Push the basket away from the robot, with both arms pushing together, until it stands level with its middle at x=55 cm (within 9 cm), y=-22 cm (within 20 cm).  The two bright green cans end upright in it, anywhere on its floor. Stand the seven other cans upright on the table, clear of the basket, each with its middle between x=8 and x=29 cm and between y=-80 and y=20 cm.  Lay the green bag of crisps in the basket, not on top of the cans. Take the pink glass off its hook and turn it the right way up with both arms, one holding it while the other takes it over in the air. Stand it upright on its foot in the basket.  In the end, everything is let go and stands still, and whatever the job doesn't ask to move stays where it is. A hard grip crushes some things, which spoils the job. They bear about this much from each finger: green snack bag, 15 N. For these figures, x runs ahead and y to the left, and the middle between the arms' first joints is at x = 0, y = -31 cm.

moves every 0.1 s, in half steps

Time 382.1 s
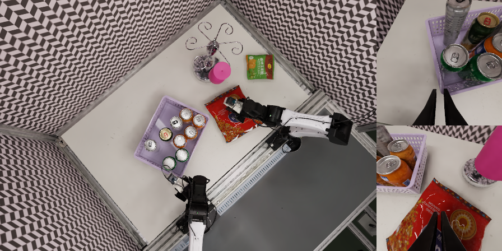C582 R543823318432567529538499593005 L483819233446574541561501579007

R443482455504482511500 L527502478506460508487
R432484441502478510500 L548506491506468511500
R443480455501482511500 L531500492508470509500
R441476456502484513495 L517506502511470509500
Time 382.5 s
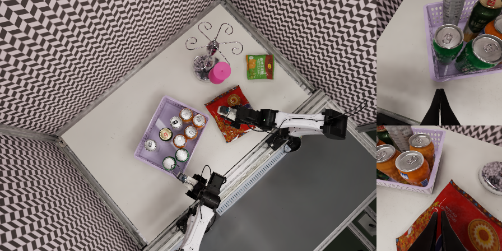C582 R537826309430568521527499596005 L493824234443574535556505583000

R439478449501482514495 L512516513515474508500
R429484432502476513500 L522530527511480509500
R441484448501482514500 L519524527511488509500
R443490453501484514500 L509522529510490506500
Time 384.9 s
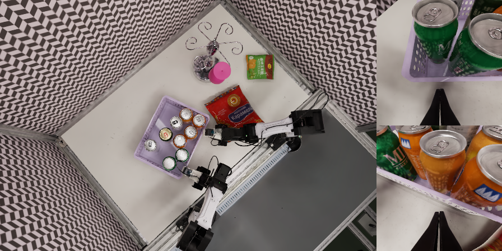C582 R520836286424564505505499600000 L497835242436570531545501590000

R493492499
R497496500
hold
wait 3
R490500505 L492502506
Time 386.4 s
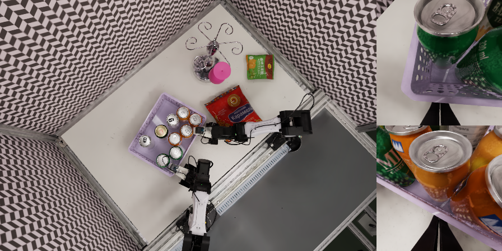C582 R509838288425566506508500600000 L482837244439574528547506588000

R451484550503524505500 L444482579512526505500
R451484556505526507500 L446480586516528503500
R450484560505528507500 L446476591519528503500
R450482565505528507500 L447474597520528504500
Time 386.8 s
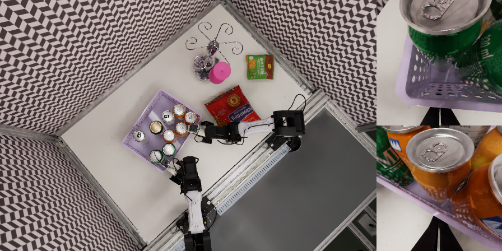C582 R502838291426567510514501599000 L473839249442576530554509584000

R450482568506530508500 L445472601523526504500
R452482572506530508500 L444466606524526506500
R454480574506530508500 L443456610527526505500
R465478567508526509500 L456448605532522507500
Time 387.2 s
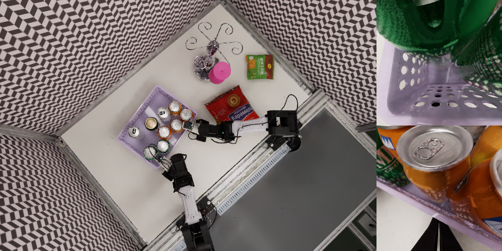C582 R496839294428567514520501598000 L466843253447579531561510578000

R467476567508526509500 L458442605535520509500
R471478563508524509500 L461442602535518509500
R473480561508524509500 L458442602535514509500
R473480561508524509500 L458440599535512509500
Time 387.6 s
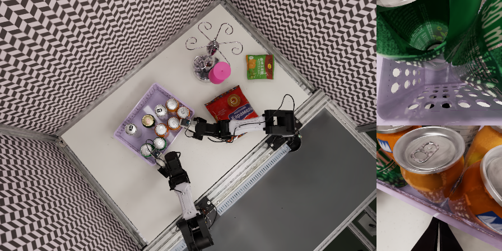C582 R493838297428567518525501597000 L462843257450579535566510574000

R479480557506520508500 L466440593535510509500
R481482552506520508500 L467440589535510509500
R483482552508518507500 L467440586535510509500
R481482552508518507500 L466440587535508509500
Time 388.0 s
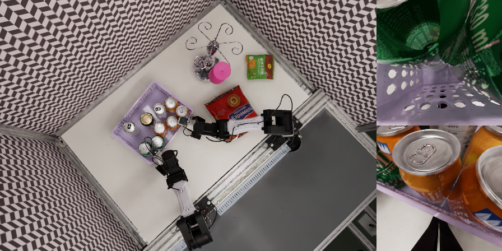C582 R492838299428567520528501596000 L461843259452580536568509572000

R482484554508518507500 L463440587533508511500
R483484552506518508500 L464440586535508512500
R486484549506518508500 L468440581535508512500
R489484546506516505500 L472440577535506512500
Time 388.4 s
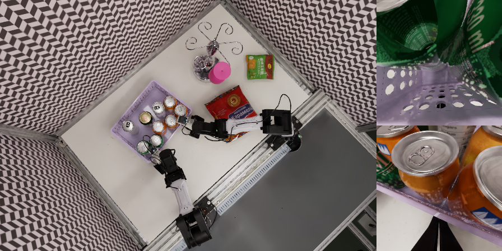C582 R491838300428566522530501596000 L459843261452580537569508572000

R490486545506514505500 L475440577533506511500
R491486543508514507500 L475440577533506511500
R491486543506514508500 L475440577533506511500
R491486543506514508500 L475442574533506511500
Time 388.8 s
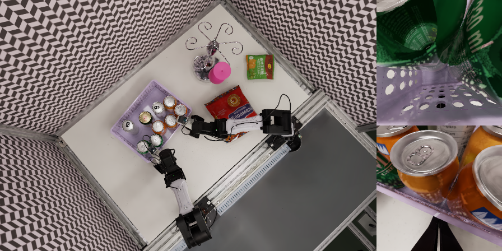C582 R491838300429567522530501595000 L459843261452580537569508572000

R491484540506514508500 L475442574533504511500
R491484535506512508500 L478442571532504512500
R492484525505508507500 L480444565532504512500
R491484519505506507500 L481446558530502511500
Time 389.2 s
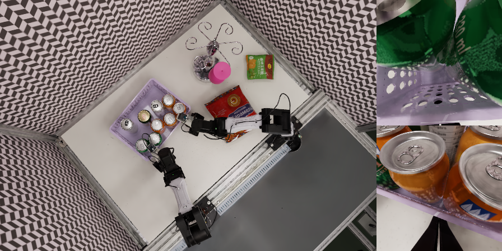C582 R490838304429566526534499594000 L458842264453579540570506571000

R492486512503504505500 L482450554528502511500
R493488505 L482454548525500511500
R494492500 L483460541523500510500
R495494493 L484466534520500510500
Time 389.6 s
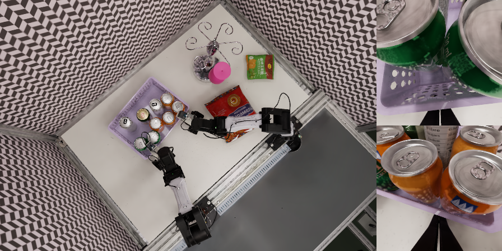C582 R490836307429564530537498593000 L457839267452576544571504570000

R498498490 L485472526516498509500
R499502486 L490476520513500506500
R502504486497494497500 L491480516510498506500
R502504486497494497500 L491482516509498505500
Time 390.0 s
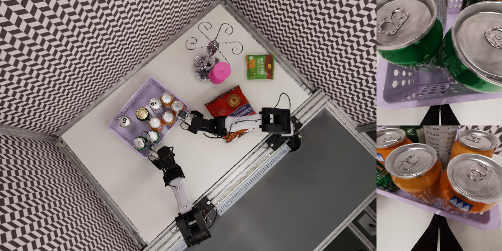C582 R489836307428563531538498593000 L457838268452574546571503570000

R502506486497494497500 L491482516509500505500
R502504486497494497500 L490482515509498505500
R502504486497494497500 L490482515509498505500
R503506487497496497500 L491482516509500505500
R504506490 L490482515509498505500
R504506493 L491482516509498505500
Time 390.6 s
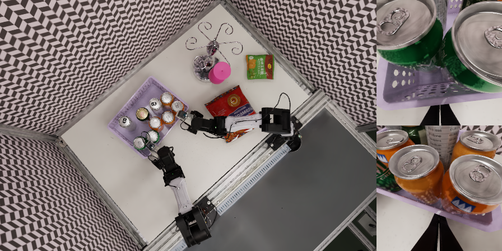C582 R489835307428562530537499593000 L457838268452574546571503570000

R505506497 L491482516509500505500
R507508498 L491482516509498505500
R507508498 L490482515509498505500
R507506498 L491482516509498505500
R514500491500500497514 L504470498509498505514
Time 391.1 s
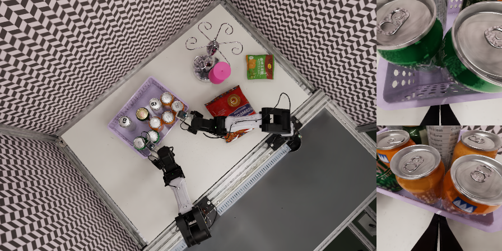C582 R489835307428563529537499593001 L457838268452574546571503570001

R522494482500500497506 L519460482509498505506
R525488477 L521432476509498505517
R528484477 L516420466505496504511
R529484483 L513432461496494499510
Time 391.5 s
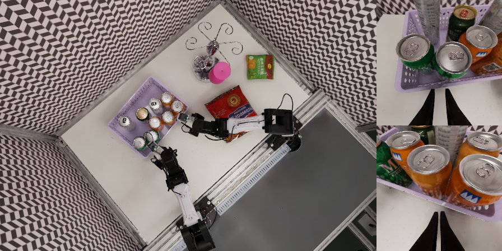C582 R490834303427563527535500594003 L460827270451568554573499568018

R526480491503504497507 L507434471491496498521
R527474494501504496507 L515464465478502491521
R524470497501504496505 L519492461468506488511
R520454499501504498511 L521510479467520487514
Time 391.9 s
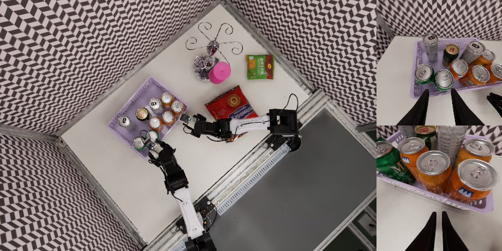C582 R492830302428563527535500594008 L457806274447559561573495568039

R515442498501504498511 L521518500468536488514
R515430498501502498516 L520536517470546489508
R516422500501502498511 L525556530470552489500
R524426503501500496518 L531568535470556489507
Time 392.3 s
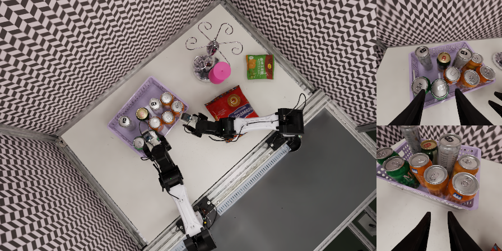C582 R494820301427563527534500594032 L456799282457559568584499553054

R530434505499498492512 L531562541475558489507
R539446507499494489517 L528552544480558490500
R543452509499490486511 L528546546484558491500
R552462511499486483514 L530544548484560491508
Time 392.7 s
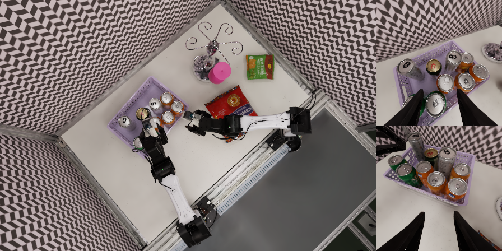C582 R498810301429566524532500595053 L455799293474560576595502531061

R558470513499482480509 L531544546484560491508
R562476512497480479513 L531544546484560491500
R560478510497480479508 L535550539482560490500
R543486503498484485500 L539558513479544484500
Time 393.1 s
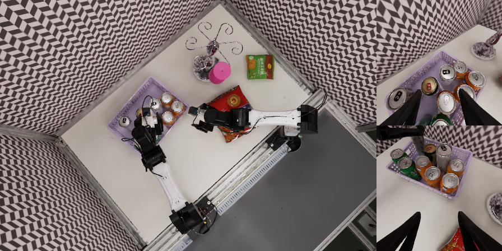C582 R505806304433572518525500597067 L454796306491556582600507506066

R537490501498484487505 L539564505478542483507
R534496498499486489505 L538564499476538482507
R531494501499488489500 L533560505478536483500
R526490501500490494500 L534564492476528482500
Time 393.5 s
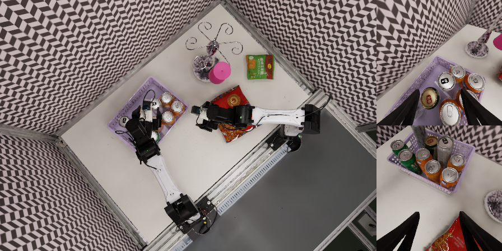C582 R509806305436576514520499598072 L454795313503555583599510490073

R520488502500492494506 L536566486475526480500
R520486502500492497506 L534564482475524480500
R519488503500492497500 L530562484475522480500
R519486503500492497500 L530566481473520479500
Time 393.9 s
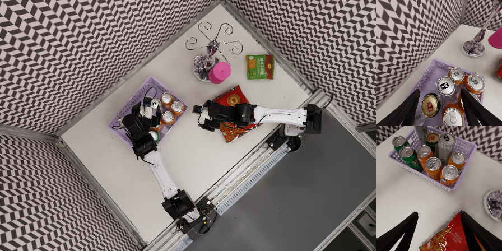C582 R511805305437577512518500598077 L455794316509555583598511482073

R519488503500494497500 L530568481473518479500
R517488502500494497500 L530568481473518479500
R514488502501494498500 L531566477473516479500
R511488502 L531566471474512478500
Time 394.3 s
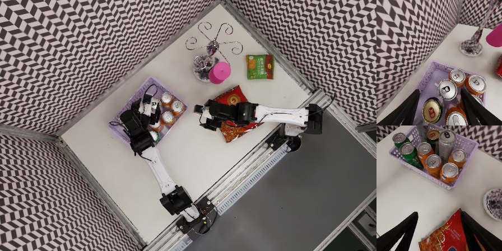C582 R513805305439578510516500599077 L455795319514556582596512475073

R509488502 L530566465474510478500
R507488501 L529564464474508478500
R506488502 L528564466474506478500
R506488502 L526564467474504478500
